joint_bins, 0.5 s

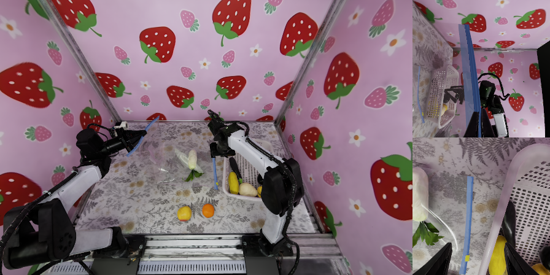R joints 28 107 93 -61 6 20, 374 -132 149, 28 0 -96, 10 -99 3, 67. L joints 10 80 48 32 65 -90, 380 213 307, 56 -83 -1, 1 0 100, 3. Camera -51 -55 796, 64 0 -77, -1 -100 0

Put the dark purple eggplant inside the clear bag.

99 111 103 134 115 92 166 128 128 128 128 128 128 0
